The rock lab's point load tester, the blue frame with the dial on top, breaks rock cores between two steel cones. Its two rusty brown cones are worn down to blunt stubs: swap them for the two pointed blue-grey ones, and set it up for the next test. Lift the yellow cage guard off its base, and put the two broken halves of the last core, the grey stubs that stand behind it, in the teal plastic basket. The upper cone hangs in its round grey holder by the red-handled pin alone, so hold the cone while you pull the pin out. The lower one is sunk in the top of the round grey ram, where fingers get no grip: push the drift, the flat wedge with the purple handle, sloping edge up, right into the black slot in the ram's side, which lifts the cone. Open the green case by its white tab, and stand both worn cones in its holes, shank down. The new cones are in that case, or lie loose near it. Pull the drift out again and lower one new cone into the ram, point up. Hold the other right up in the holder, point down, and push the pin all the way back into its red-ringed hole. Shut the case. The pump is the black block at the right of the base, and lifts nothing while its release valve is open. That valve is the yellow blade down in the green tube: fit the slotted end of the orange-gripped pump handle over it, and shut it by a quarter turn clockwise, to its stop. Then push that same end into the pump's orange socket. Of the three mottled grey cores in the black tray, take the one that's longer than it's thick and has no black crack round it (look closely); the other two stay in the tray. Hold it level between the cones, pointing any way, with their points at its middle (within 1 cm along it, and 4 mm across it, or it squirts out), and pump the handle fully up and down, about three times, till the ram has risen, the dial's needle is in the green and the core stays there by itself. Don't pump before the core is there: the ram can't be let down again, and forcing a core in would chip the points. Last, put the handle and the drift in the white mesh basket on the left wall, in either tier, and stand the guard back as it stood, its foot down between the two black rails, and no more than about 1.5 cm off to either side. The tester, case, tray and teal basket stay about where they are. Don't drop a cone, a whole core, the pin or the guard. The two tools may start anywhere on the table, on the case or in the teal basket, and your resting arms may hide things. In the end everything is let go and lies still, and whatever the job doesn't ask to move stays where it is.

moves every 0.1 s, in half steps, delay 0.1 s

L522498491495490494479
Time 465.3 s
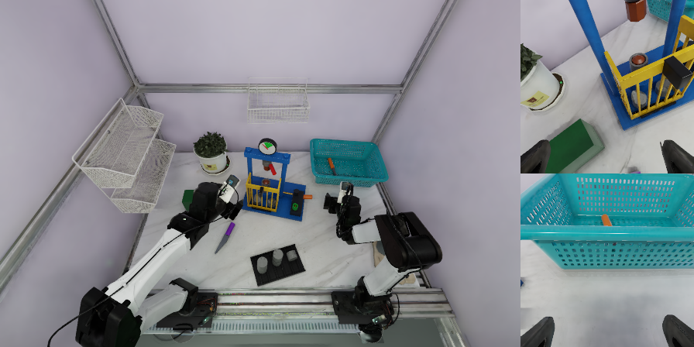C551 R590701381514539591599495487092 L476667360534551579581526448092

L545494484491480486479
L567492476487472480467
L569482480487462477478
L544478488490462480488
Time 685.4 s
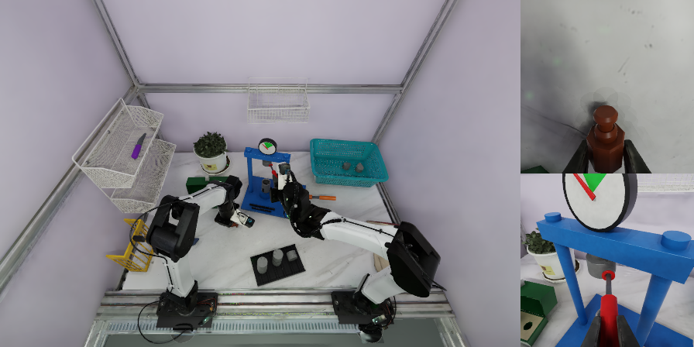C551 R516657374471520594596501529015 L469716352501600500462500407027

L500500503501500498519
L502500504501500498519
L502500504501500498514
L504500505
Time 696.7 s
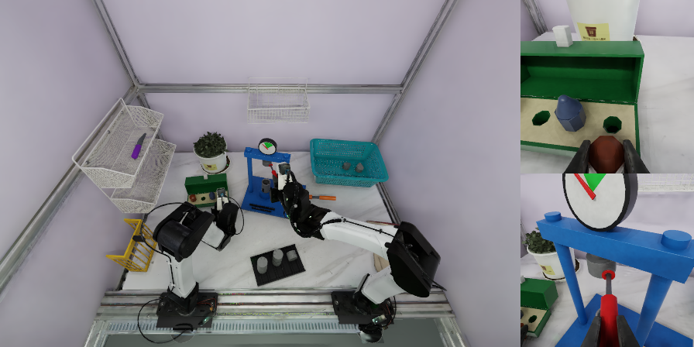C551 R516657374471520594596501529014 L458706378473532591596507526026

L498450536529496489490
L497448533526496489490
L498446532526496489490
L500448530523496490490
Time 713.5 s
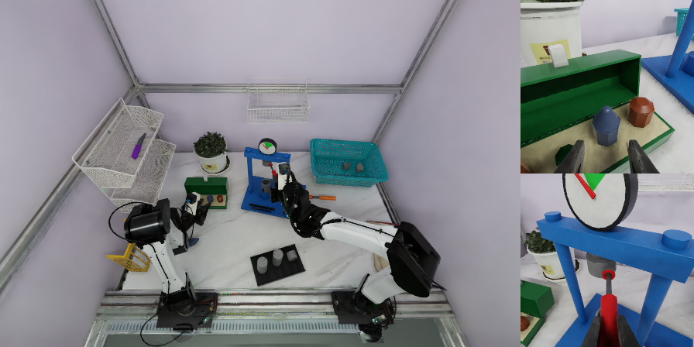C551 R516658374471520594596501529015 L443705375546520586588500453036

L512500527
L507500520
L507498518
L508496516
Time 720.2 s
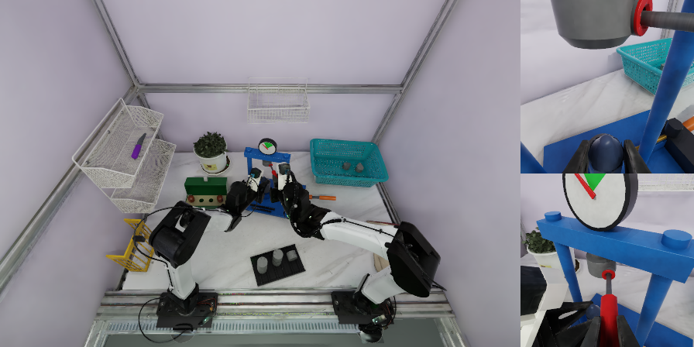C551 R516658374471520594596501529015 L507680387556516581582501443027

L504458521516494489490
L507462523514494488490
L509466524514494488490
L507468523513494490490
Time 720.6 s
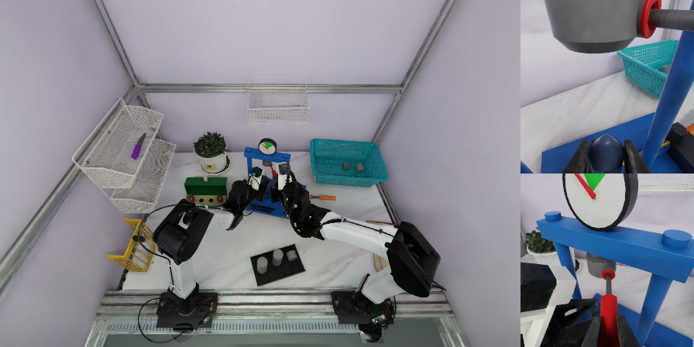C551 R516658374471520594596501529015 L508680389556515581582501443027

L505470519512494491490
L502468514512494491490
L501464511512494491490
L500460510513494490490
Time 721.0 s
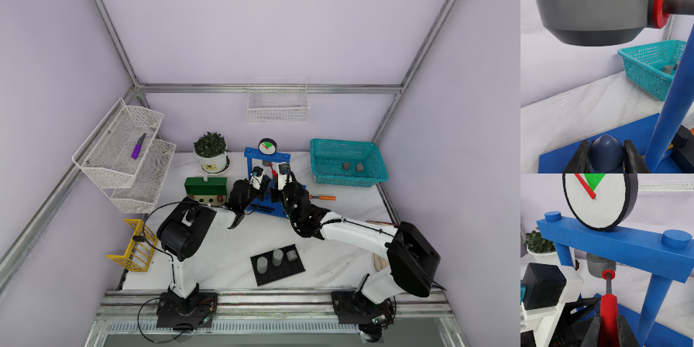C551 R516658374471520594596501529015 L509681390556515581582501443027

L500458510513494490490
L500458510513494490490
L501462508512494491490
L501470506510496493490
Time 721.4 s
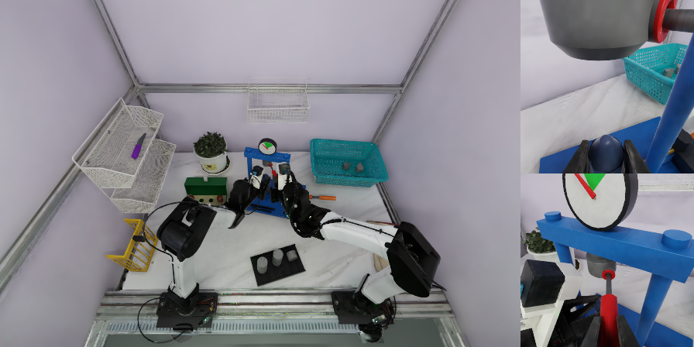C551 R516658374471520594596501529015 L509679391555512582583501444027

L499482504505498496490
L499494502
hold
hold
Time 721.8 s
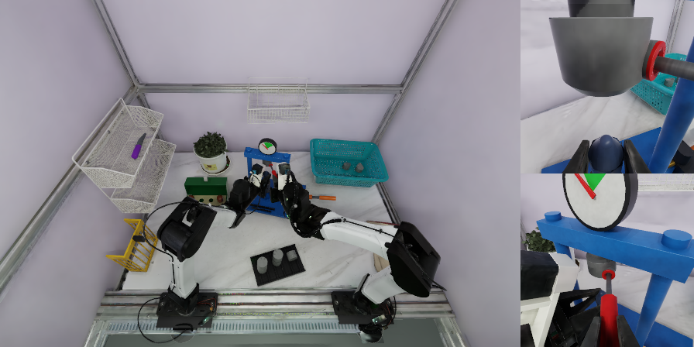C551 R516658374471520594596501529015 L510676392555507583584501445027

hold
L494506501
L492508501497498500490
L492520501496498502490
L494530501495498504490
L494538501492498504490
L494546501491500506490
L496544499491500506490
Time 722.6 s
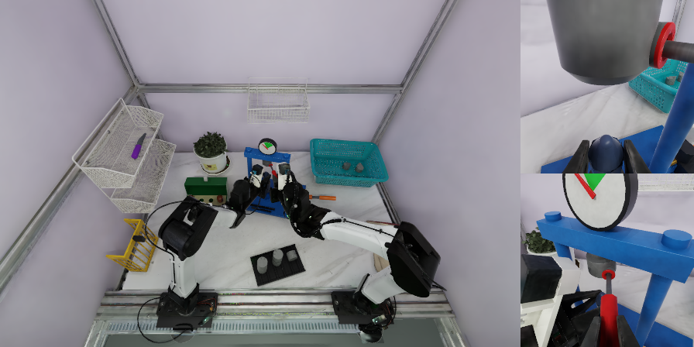C551 R516658374471520594596501529015 L509678392554509584584500446027

L496542499491500506490
L497538498491500506490
L497536498491500506490
L497536498491500506490
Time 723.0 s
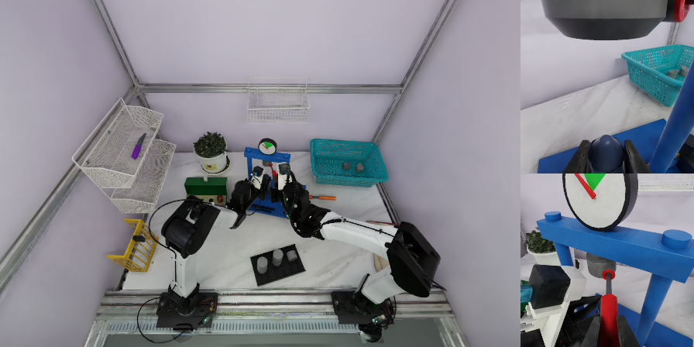C551 R516658374471520594596501529015 L510682392554512583584500446027

L494540498491500506490
L494538498491500506490
L494532498494500505490
L495524496495500504490
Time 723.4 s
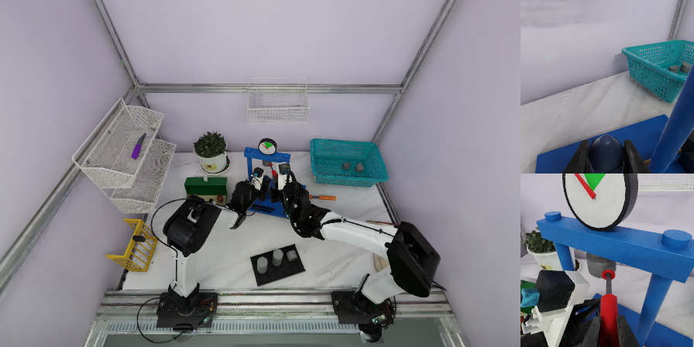C551 R516658374471520594596501529015 L510684392554514583584500446027

L495520496495500504490
L495520496
L494520498
L495518496
L496518495
L496514495
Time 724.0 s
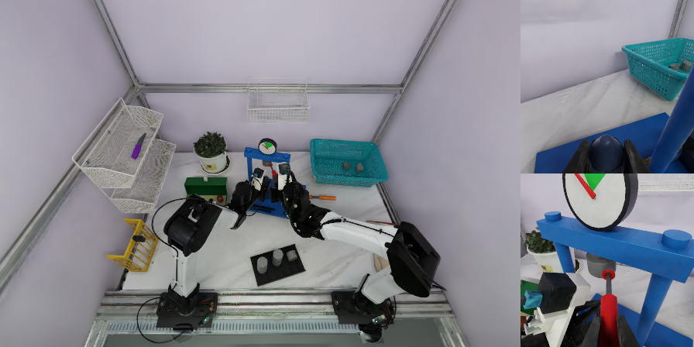C551 R516658374471520594596501529015 L510685392554514583584500446027

L496514495
L498512496
L498508499
L498508499
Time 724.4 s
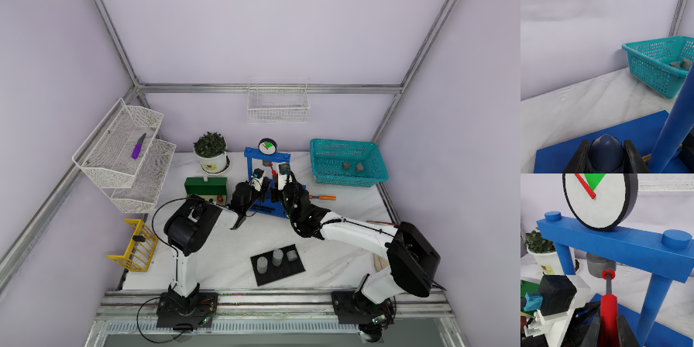C551 R516658374471520594596501529015 L509686392554515583584500446027

L498508499
L498508499
L498506499
L498506499
L498506499
L498506499
L498506499
L498506499
L498506499499500502515
L498506499499500502515
L498506499499500502512
hold
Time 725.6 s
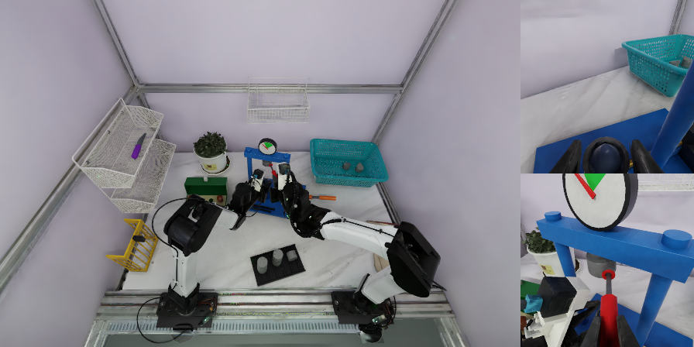C551 R516658374471520594596501529015 L509687392554516583584500446041

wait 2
L492468491505500496500
L486438479510500493500
L474436462510500493500
L468430450513500493500
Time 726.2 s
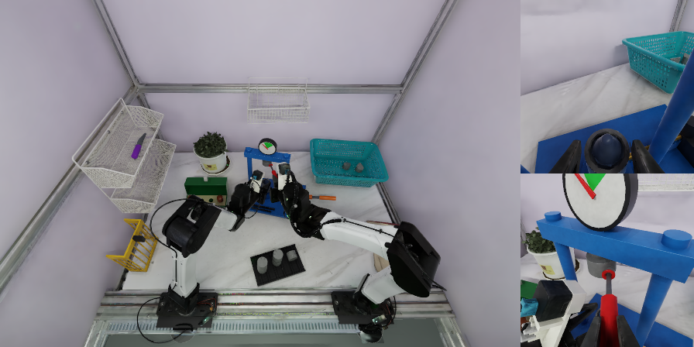C551 R516658374471520594596501529015 L508687390553517583584500446041

L466446449506492489500
L468460450498486486500
L469464458490476480500
L468468463484466475500
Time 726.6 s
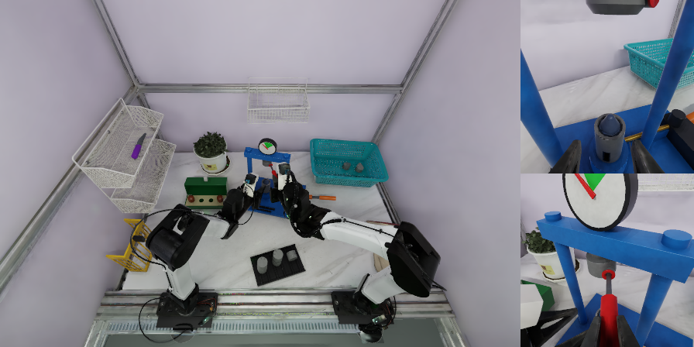C551 R516658374471520594596501529015 L501682382550516585586498449041

L468476466478462473500
L463488466473458472500
L454496468468456473500
L450502467468454473500
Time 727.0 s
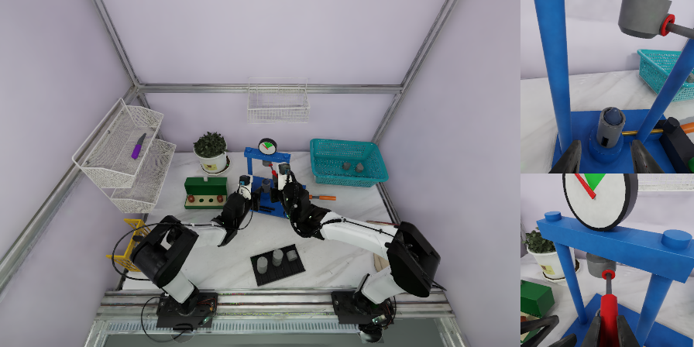C551 R516658374471520594596501529015 L497679376538519590592483465041

L450504464467454474500
L448508463467454474500
L448512463465454476500
L448508463467454474500
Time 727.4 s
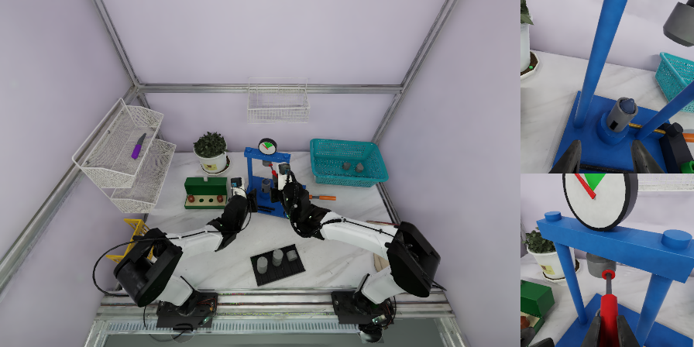C551 R516658374471520594596501529015 L491679371523530593594468487041

L451502465469454474500
L451494465472454474500
L451492465472454474500
L451494462471454475500
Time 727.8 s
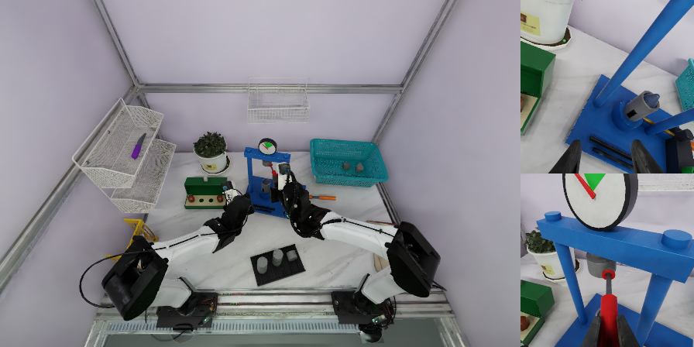C551 R516658374471520594596501529015 L484681366508544590590457513041

L449494461470454477500
L446496459470454477500
L444498457470454477500
L443500456471452478500
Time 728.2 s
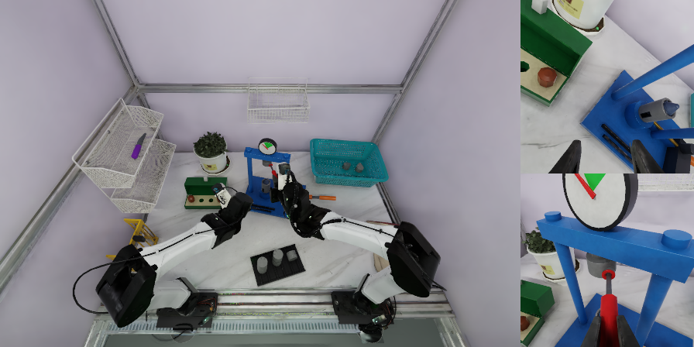C551 R516658374471520594596501529015 L478681362497557582579451537041

L443500456471452478500
L440498457471452478500
L442512458468454483500
L447528457463456486500
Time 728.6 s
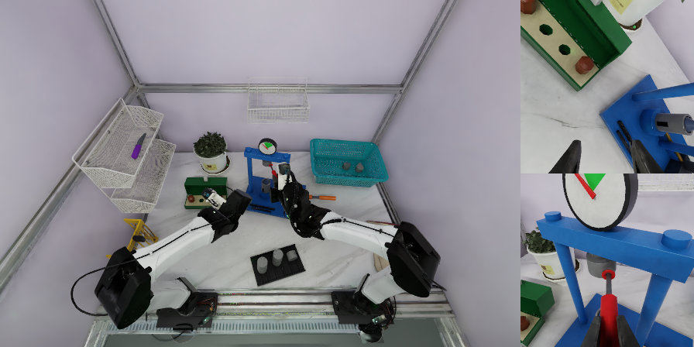C551 R516658374471520594596501529015 L471682357486569571563450560041

L451530455461456485500
L451528452461456482500
L452516451463456479500
L454508452466456479500
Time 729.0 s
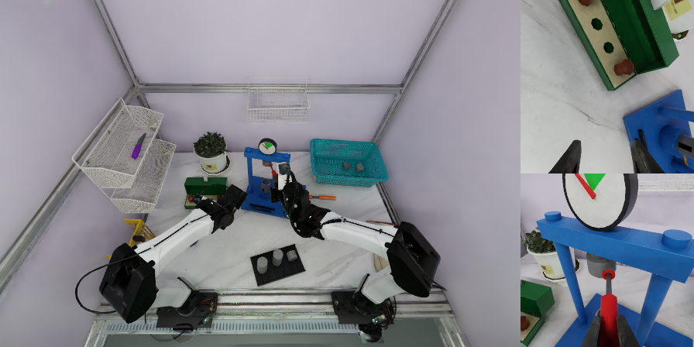C551 R516658374471520594596501529015 L463687353479581555544458579041

L457508452466458479500
L459510451466458479500
L461510450466458479500
L462510451465458480500
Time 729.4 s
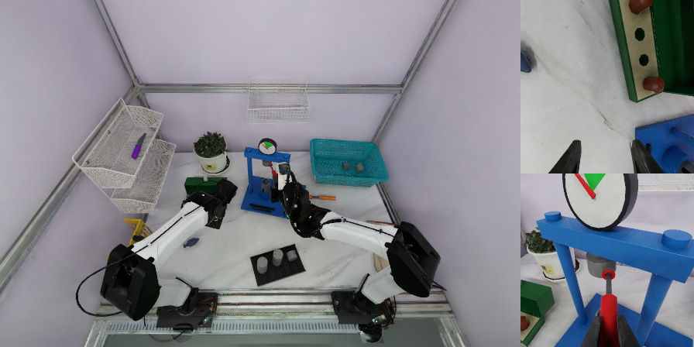C551 R516658374471520594596501529015 L456688349479590538520466592041

L464510452466460479500
L465510450466460479500
L468510450466460479500
L471508452464460478500
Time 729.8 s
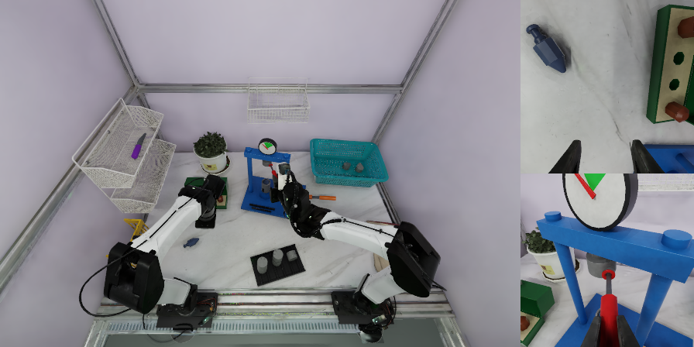C551 R516658374471520594596501529015 L449691344483596521497478598041

L471512452466462479500
L469516451467464480500
L470510454481470485500
L470504457493474490500
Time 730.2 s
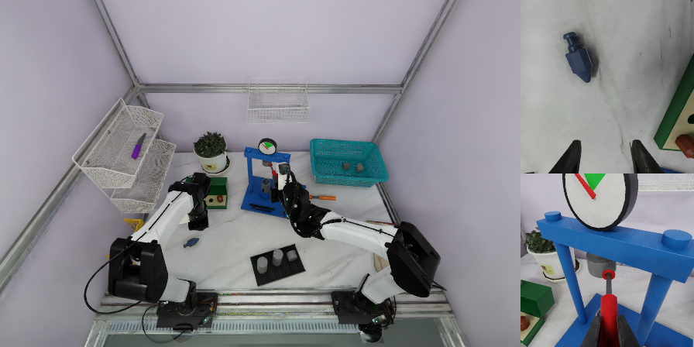C551 R516658374471520594596501529015 L443694341490599506476492597041

L472514458496476495500
L471518462498476496500
L481514475500482497500
L483516479498484499500
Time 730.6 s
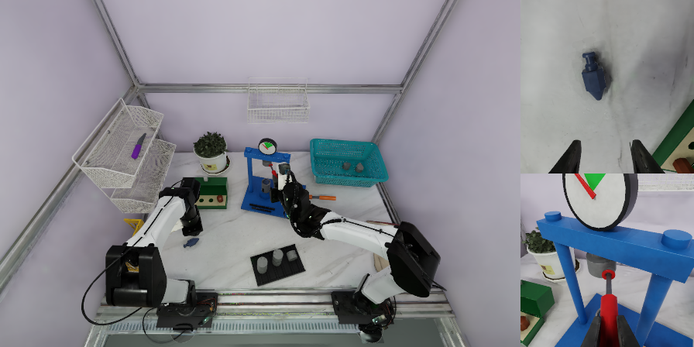C551 R516658374471520594596501529015 L437697337493600504464494593041

L486512482498486499500
L483512482498486499500
L485510481498488499500
L491504483498490499500
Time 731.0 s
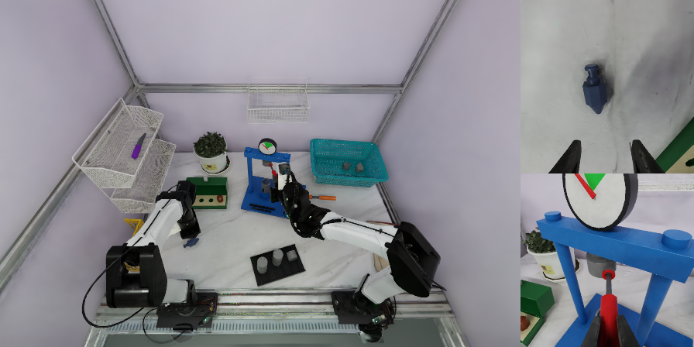C551 R516658374471520594596501529015 L434700336493600504458494590041

L496504482494494498500
L501506483491496498500
L503512480487496500500
L501516478486498499500
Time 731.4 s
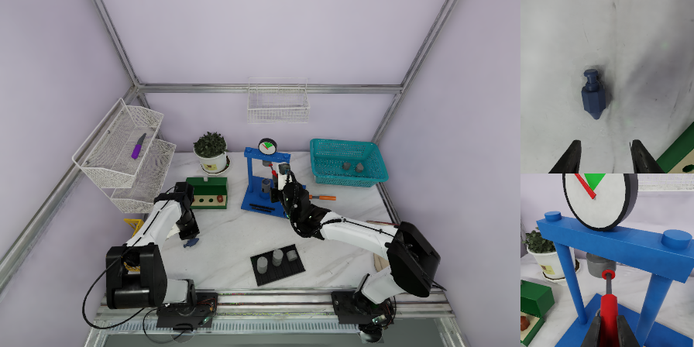C551 R516658374471520594596501529015 L433701336493600504455494589041

L501514478486498499500
L503508480488498499500
L503504480490498500500
L503502480490498500500
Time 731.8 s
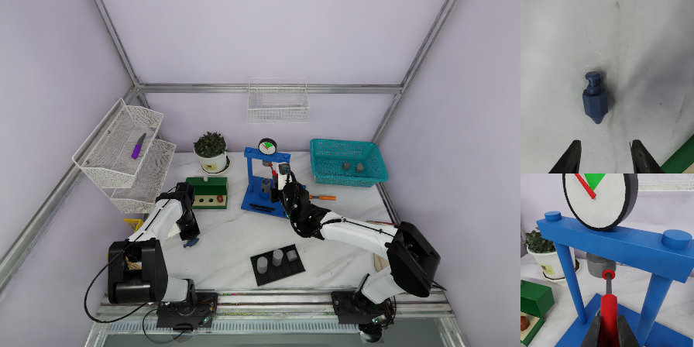C551 R516658374471520594596501529015 L433703335493600501455496589041

L503502480490498500500
L503502480490498500500
L502500481491498498500
L502500481493500500500
L503500487
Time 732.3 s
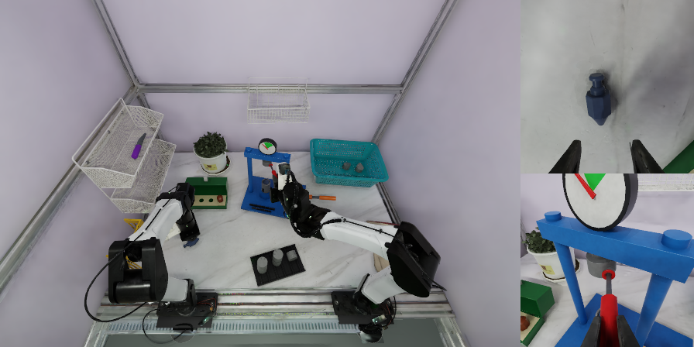C551 R516658374471520594596501529015 L433703334494600499454498589041

L502500491
L501500496
hold
hold
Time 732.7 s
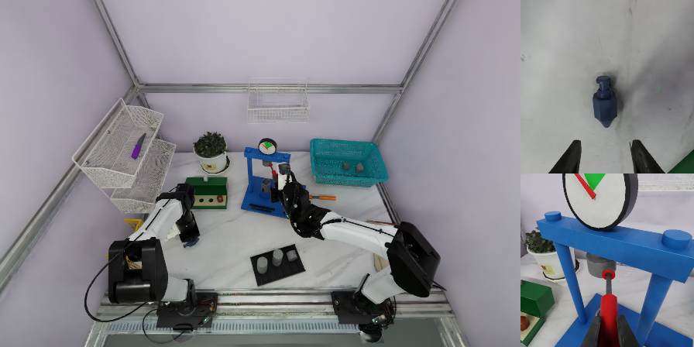C551 R516658374471520594596501529015 L433703333494600497454500589041

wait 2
L499520502500498500500
L497538500
L498538503
L499536512504498501500
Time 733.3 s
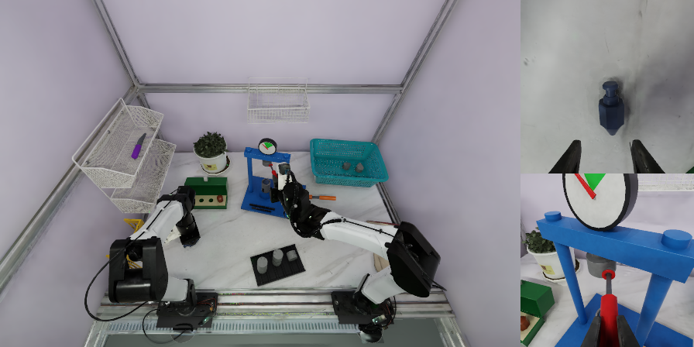C551 R516658374471520594596501529015 L434706331494600494454502589041

L498532519509496502500
L497532518507496500500
L498528516507498500500
L497522518507498500500
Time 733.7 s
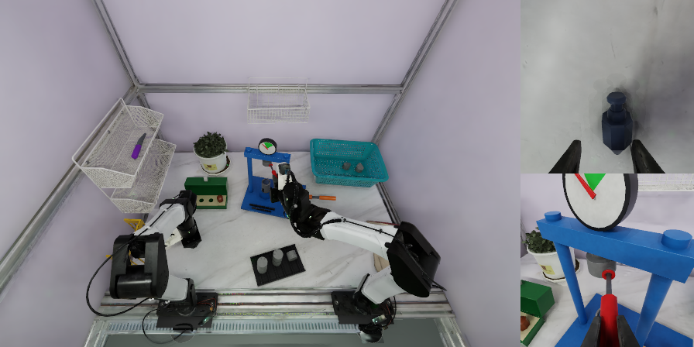C551 R516658374471520594596501529015 L434712330494600494453503588041

L497520518507498500500
L496520515
L496522512
L497522513
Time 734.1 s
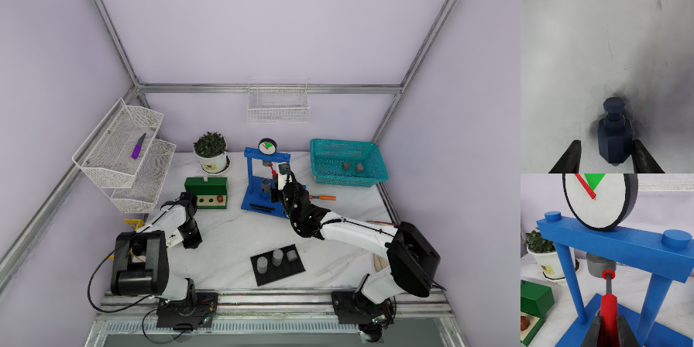C551 R516658374471520594596501529015 L434714331494600495453502588041

L496516515
L496510515
L496506515
L496504512
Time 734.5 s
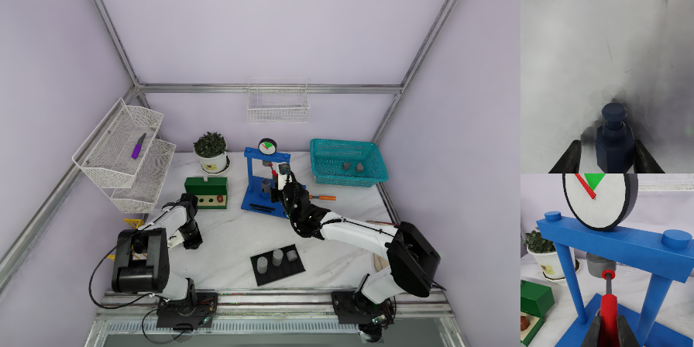C551 R516658374471520594596501529015 L434716331494600495453501588041

L496504509
L497504508
L498502506
hold
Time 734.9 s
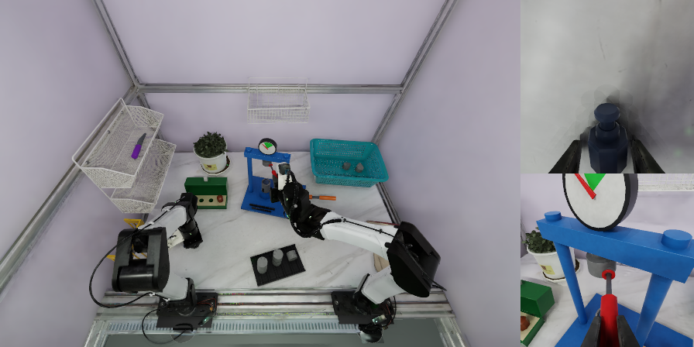C551 R516658374471520594596501529015 L433717332494600497453500588041

hold
hold
hold
L500498500500500500492
L500498500500500500492
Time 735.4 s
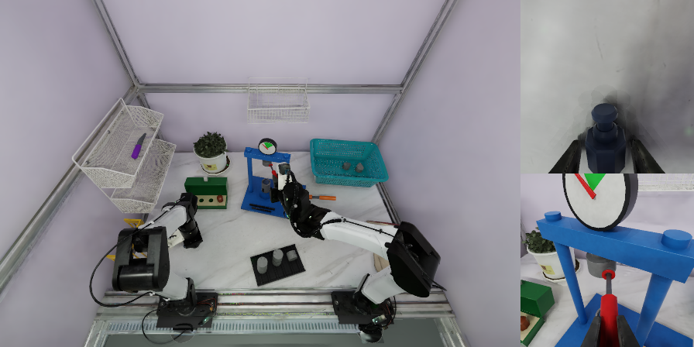C551 R516658374471520594596501529015 L433717332494600497453500588040

L500498500500500500484
L500500500500500500484
L501500498500500500484
L500498500500500500484
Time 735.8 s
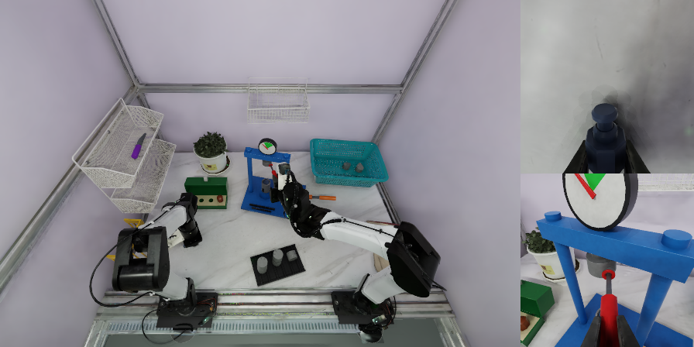C551 R516658374471520594596501529015 L433717332494600497453500588026

L500498500500500500492
L500500500500500500492
L500500500500500500492
hold
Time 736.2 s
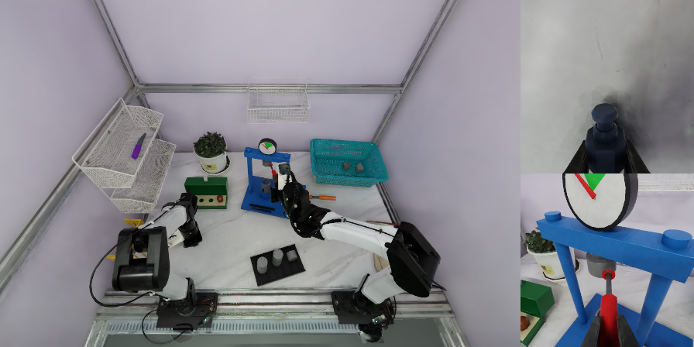C551 R516658374471520594596501529015 L433717332494600497453500588026

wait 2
L504474505507500500490
L506450512512502501490
L509424512512502501490
L513406513512502501490
L518418516516514509490
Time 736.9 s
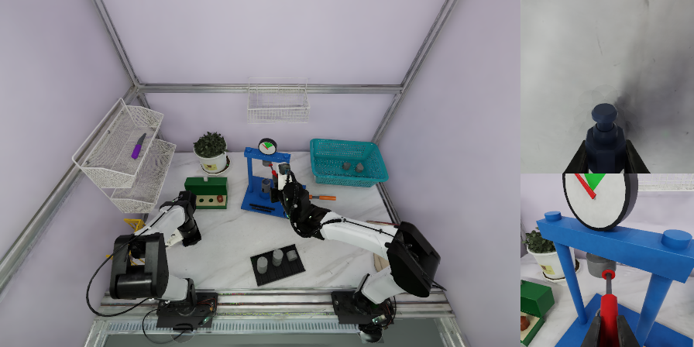C551 R516658374471520594596501529015 L433711333494600501452496588026

L524436511519524517490
L526452509521532526490
L519456517525534529490
L517460523528532532490
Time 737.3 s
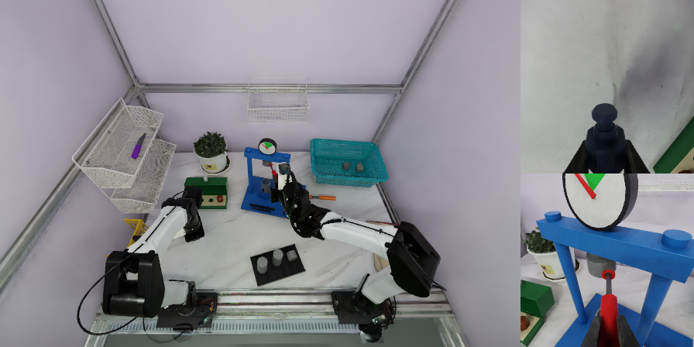C551 R516658374471520594596501529015 L439702336489599511464485592026

L515462527532532534490
L517462533533534536490
L518460542536536535490
L520458546539536535490
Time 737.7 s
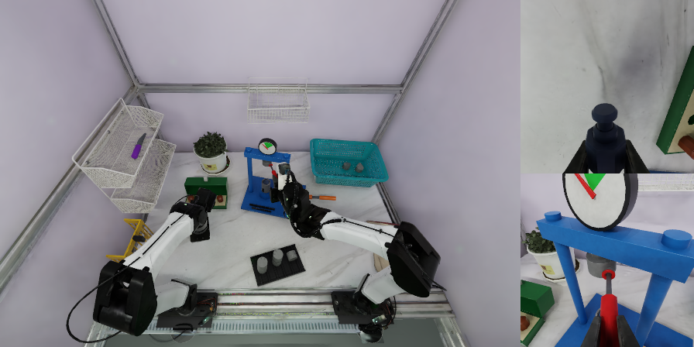C551 R516658374471520594596501529015 L444698337480595524483472594026

L522456550542536534490
L525454552542536534490
L529450555544534534490
L532450557544534534490
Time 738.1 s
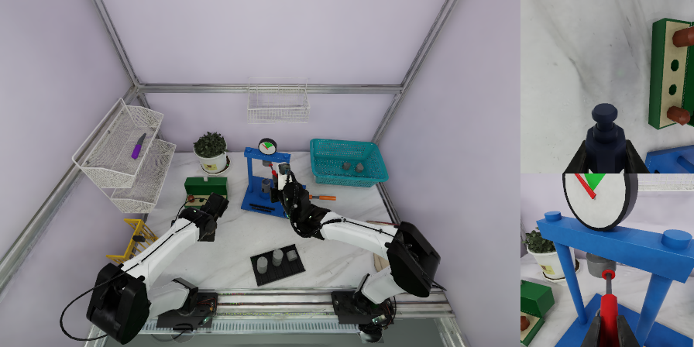C551 R516658374471520594596501529015 L449695340474587541506459591026

L533448558547534534490
L534444561547534534490
L538440562548536532490
L541452564544536534490
